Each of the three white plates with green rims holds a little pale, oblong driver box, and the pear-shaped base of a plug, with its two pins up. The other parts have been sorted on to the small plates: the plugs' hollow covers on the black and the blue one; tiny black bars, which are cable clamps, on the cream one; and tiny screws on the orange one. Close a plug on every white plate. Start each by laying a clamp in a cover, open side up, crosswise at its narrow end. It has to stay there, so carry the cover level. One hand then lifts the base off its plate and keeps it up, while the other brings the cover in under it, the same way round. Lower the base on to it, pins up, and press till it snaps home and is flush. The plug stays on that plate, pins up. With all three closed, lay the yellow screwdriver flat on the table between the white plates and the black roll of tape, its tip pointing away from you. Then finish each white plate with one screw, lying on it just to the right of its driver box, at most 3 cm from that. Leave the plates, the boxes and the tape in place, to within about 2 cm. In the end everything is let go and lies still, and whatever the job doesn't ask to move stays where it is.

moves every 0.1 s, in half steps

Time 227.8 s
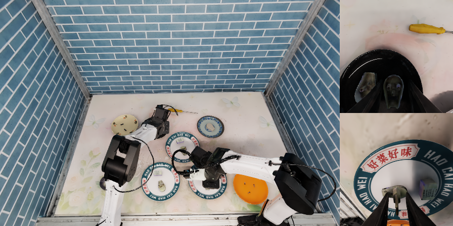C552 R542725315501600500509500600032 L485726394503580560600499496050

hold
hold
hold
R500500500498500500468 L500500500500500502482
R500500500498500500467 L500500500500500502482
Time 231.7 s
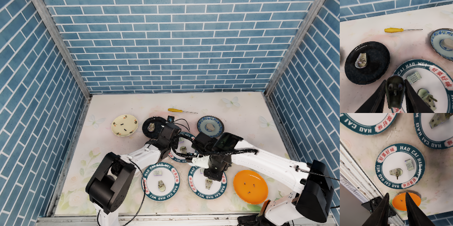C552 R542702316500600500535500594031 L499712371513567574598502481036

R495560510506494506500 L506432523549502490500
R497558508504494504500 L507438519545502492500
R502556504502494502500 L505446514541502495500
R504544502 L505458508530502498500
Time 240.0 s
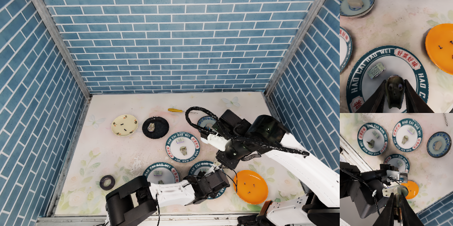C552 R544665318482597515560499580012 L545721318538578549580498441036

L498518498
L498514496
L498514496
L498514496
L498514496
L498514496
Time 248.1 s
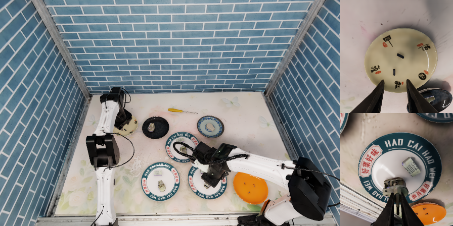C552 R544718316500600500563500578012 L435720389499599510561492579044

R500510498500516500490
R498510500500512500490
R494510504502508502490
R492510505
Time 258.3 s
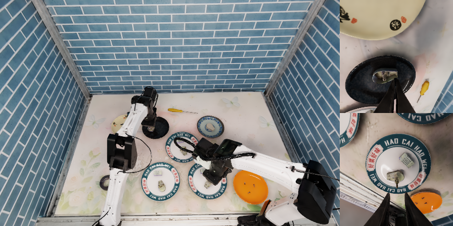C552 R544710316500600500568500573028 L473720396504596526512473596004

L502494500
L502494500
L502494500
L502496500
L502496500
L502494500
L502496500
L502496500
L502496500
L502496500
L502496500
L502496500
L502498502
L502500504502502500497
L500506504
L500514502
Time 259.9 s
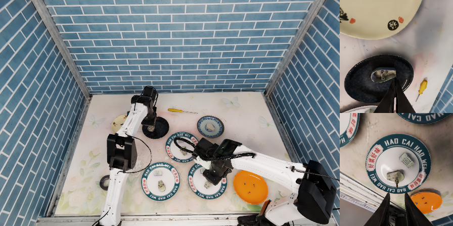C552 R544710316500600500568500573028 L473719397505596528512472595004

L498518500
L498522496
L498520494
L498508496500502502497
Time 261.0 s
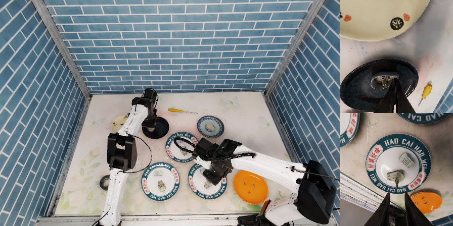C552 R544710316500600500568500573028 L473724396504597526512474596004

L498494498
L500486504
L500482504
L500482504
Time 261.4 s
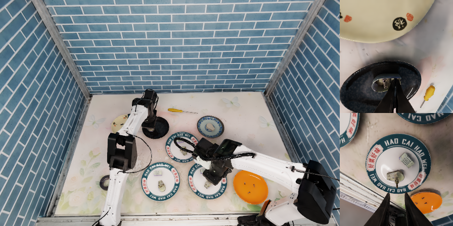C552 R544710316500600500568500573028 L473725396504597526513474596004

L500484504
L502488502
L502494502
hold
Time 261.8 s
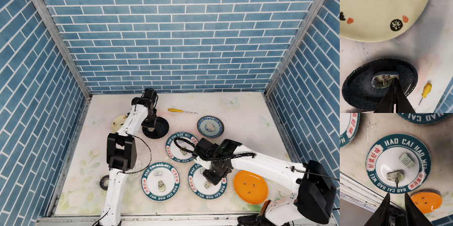C552 R544710316500600500568500573028 L473723396504596527513473595004

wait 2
R498494504500508498500 L500500500500500500514
R497488508498516498500 L500502500498500500507
R484486529498544498500
R474488544498568498500 L500504498
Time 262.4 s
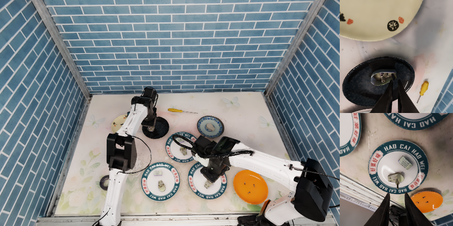C552 R541707318500600500575500566028 L473721397504596528513471595010

R463496561496596496500 L497512488492500501500
R462504571496614496500 L496512478488500503500
R462508575494626496500 L495492482490502503500
R464508573494632496500 L495476490494504504500
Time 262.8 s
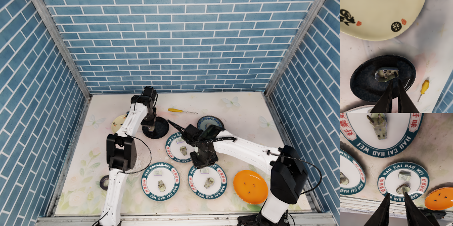C552 R532708331501600500598499520028 L472718396504596527513473595010

R466506572494634496500 L494468500501522514540
R466506570494636496500 L492482499504538524540
R466508570493638493500 L490508499503566542528
R468510568493638493500 L492516505504586554507
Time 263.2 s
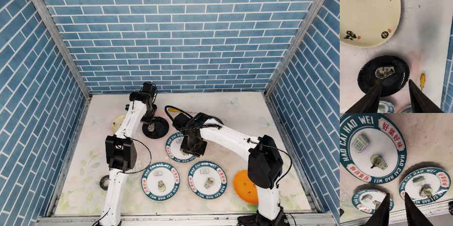C552 R523708345500600499591500458028 L470712397499595530534472590054

R468514570492634495500 L506500521519602558500
R470516568494630496500 L517490535531610559500
R477524556494606498500 L518480528542616554500
R485534543496586498500 L521460534552618548500
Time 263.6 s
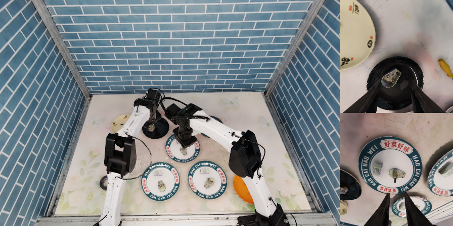C552 R515710357497600501558502418028 L472717395493593535576482563056

R505538516492556495500 L518452530561618541500
R514534503493534493500 L521448536569616536500
R516524499494520496500 L516472525556600527500
R516518501494512496500 L515494515542582521500
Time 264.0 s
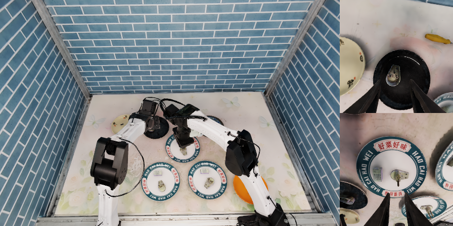C552 R514713358498600500539501408028 L473716391502584554599491510056

R518518499494508496500 L503506512527554514500
R518516499494506496500 L498516504513532511500
R518516499494506496500 L501500508512518505500
R518516499494504496500 L505490510510510499500
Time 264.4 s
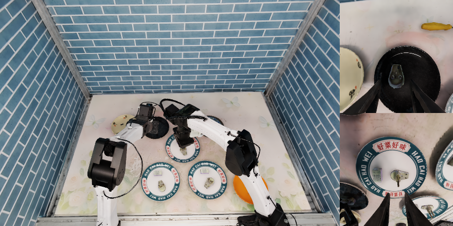C552 R514714358498600500537501407028 L471720391507582557599500489056

R516516499496504496500 L505490510508506497500
R512512499 L505490508508504495500
R504508496 L505490508508504495500
L505490508508504495500
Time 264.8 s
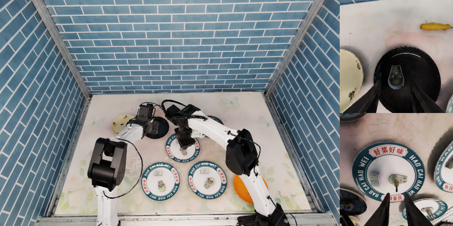C552 R516715358499600498536499407028 L472720391508581558599500487056

L504490506506504496500
L502488506504502496500
L500490506
L500494502
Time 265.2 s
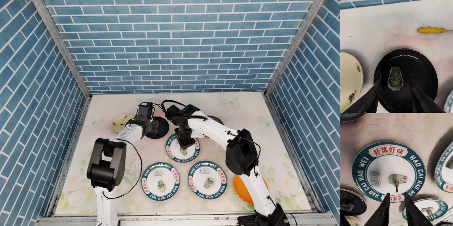C552 R516715358499600498536499407028 L472719392510579560599498486056

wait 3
L500502502
L498504504
L497506512
L494508520
L494510528
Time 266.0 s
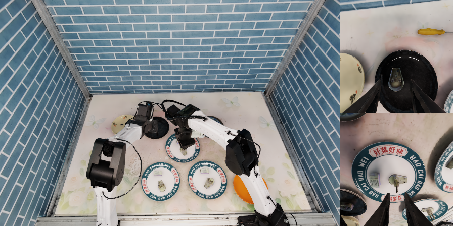C552 R516716358499600498536498407028 L471717393510578561599498486056

L491516533
L494532530
L494550522492500503500
L495558510490500503500
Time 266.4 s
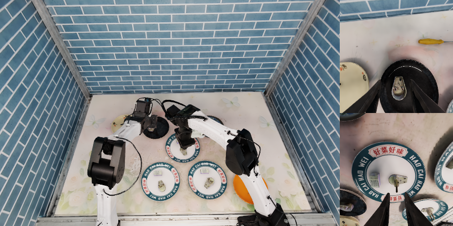C552 R516716358499600498536499407028 L470716398510576564599498486056

L498556504490500503500
L498548504492500501500
L498544504492500501500
L498542504492500501500
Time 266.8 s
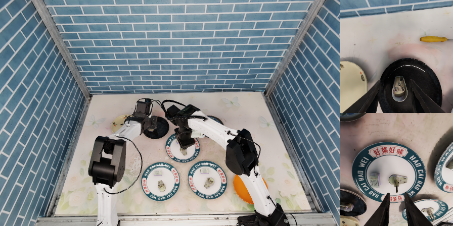C552 R516716358500600498536499407028 L470717398510577563599498486056

L500542504492500501500
L500540504494500502500
L500538504494500502500
L500538504494500502500
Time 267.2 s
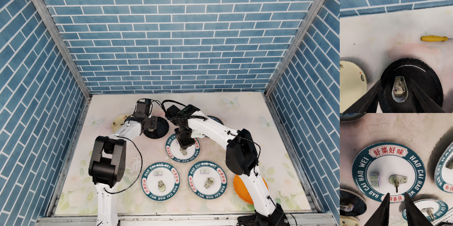C552 R516716358500600498536499407028 L470718398510577562599498486056

L500538504494500502500
L500532502494500502500
L500518502
hold
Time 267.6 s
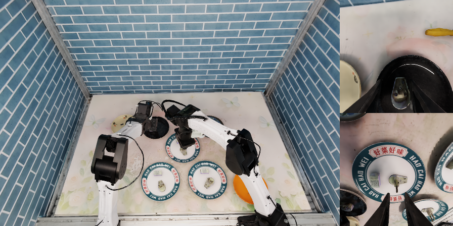C552 R516716358500600498536499407028 L470723398510580560599498486056

L500494504
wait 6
L500504498
L500504496
L500504496500500500493
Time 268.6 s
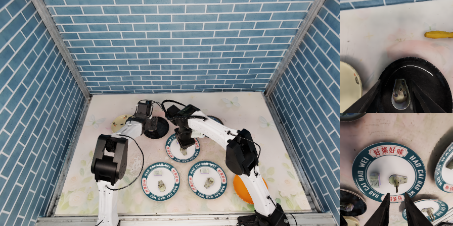C552 R516716358500600498536499407028 L470722399510579561599498486056

L498504498500500500493
L498504496500500500495
L500504496
L500504496
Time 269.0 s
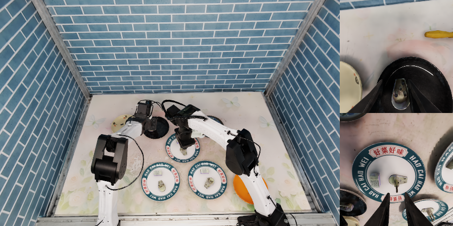C552 R516716358500600498536499407028 L470723398510579560599498486049

L500504498
L500502498500500500491
L500498500500500500491
L500498500500500500495
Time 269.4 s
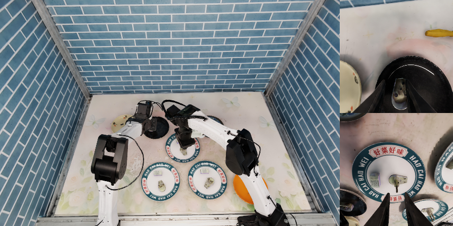C552 R516716358500600498536499407028 L470723398510579560599498486040

hold
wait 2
L500498500500500500491
L500498500500500500491
L500498500500500500495
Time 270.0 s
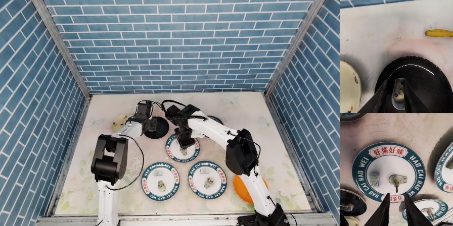C552 R516716358500600498536499407028 L470723398510579560599498486032

hold
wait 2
L500498500500500500491
L500500500500500500491
L500500500500500500495
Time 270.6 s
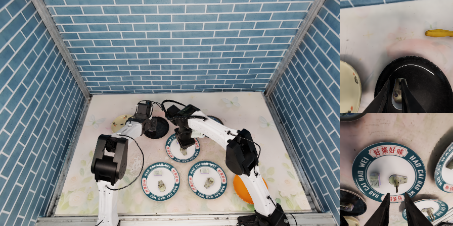C552 R516716358500600498536499407028 L470723398510579560599498486023

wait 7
L502498500
L504500500
L508498499
L512500499
L516498497
L514498497
L510500499500500500492
L512498499500500500492
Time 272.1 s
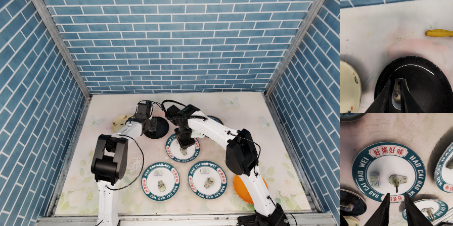C552 R516716358500600498536499407028 L470723398510579560599498486017

L512498499
L512500499
L512498499
L508498499
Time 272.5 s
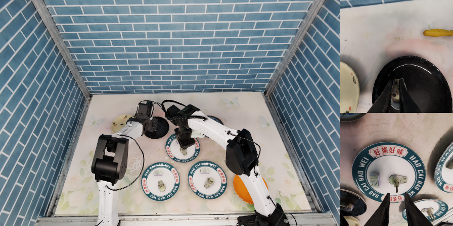C552 R516716358500600498536499407028 L471723398510579560599498485015

L504498500500498500494
L498498502500498500494
L498498504
L498498504
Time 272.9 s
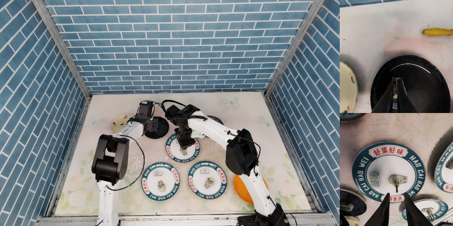C552 R516716358500600498536499407028 L472723398510580560599498486008

L498496504
hold
L500500502500500500493
L500500502500500500493
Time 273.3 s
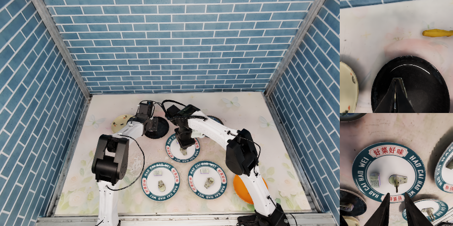C552 R516716358500600498536499407028 L472723398510579560599498486004

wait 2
L498504500
L498504500
hold
L502502498
L504502496498502498498
L508500497497504490498
L512498495495504482498
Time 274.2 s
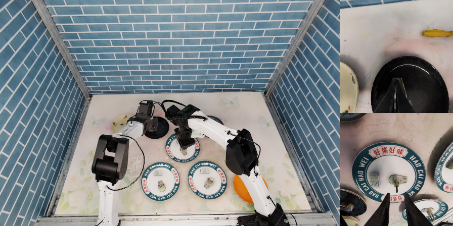C552 R516716358500600498536499407028 L472723398511580560599497486004

L518494497492506469498
L520490500491508457498
L514486503492506447498
L510490503493506439498
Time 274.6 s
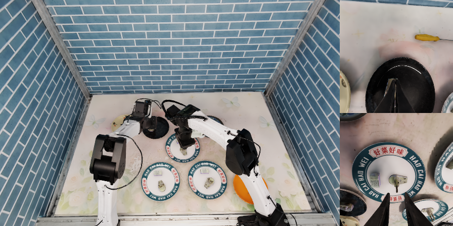C552 R516716358500600498536499407028 L474721398526578557597479485004

L510494501493504437498
L512496501495504437498
L508504495494504445498
L507514491494502453498
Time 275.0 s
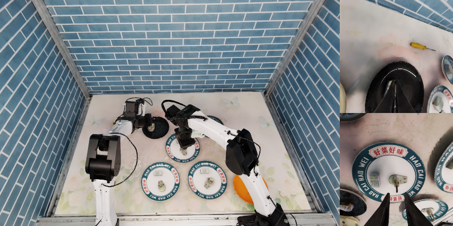C552 R516716358500600498536499407028 L472719400543570557589457487004

L503520486493500465498
L501522486494498475498
L503516488495500484498
L503514490497502490498
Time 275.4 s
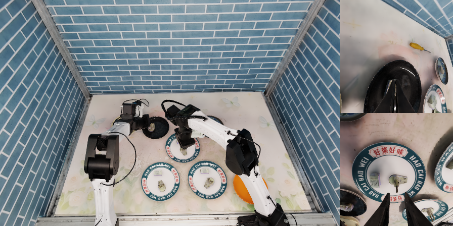C552 R516716358500600498536499407028 L472721399550566556583445490004

L503512490499504492498
L501514490498504494498
L501514490498502494498
L499516490496502496498
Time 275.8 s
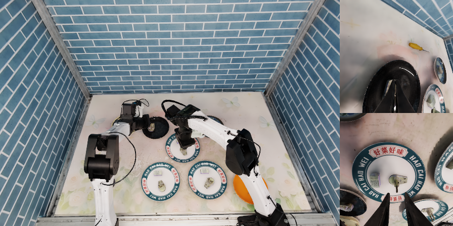C552 R516716358500600498536499407028 L472721399551565556582444490004

L499514490
L501512492
L501512492
L500510494
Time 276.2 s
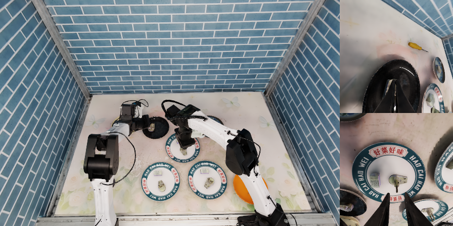C552 R516716358500600498536499407028 L472721399553564556581443489004

L498510494
L498510494
L498510494
L498510494
L498510494
L498510494
L498510494
L498508496
L498510496
L498510496
L498508496
L500494504
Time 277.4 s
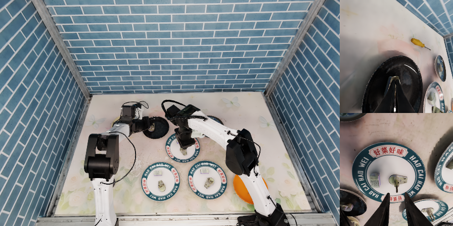C552 R516716358500600498536499407028 L472724397553566553581442491004

L499488508
L499488508506500500498
L499488508506500500498
L499490508506500500514
L499494510506500500507
L499494510506500500508
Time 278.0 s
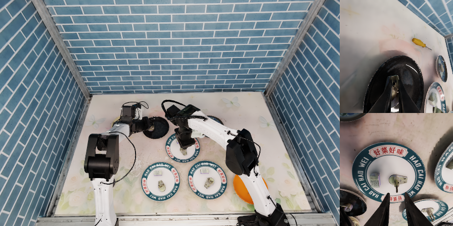C552 R516716358500600498536499407028 L472724397552567553581443492012

L501490510506500498500
L503486510506502498500
L503486510508502499500
L503486510508502499500
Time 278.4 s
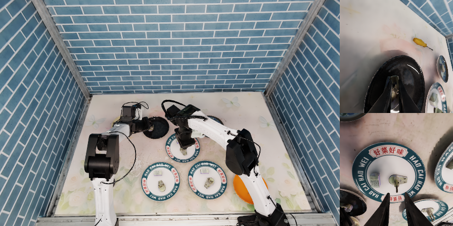C552 R516716358500600498536499407028 L472725397552567553582443492013

L503486510508502499500
L503486508506502498500
L503486508506502498500
L502486506
L502486502
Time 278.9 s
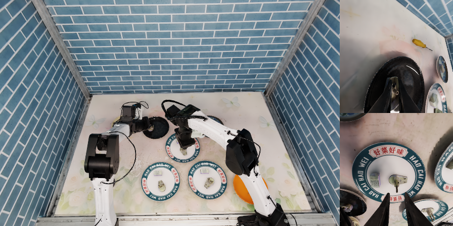C552 R516716358500600498536499407028 L472724398552566554582443491013

L498482500500500500500
L494478498
L488474495495498510500
L482468495496494520500
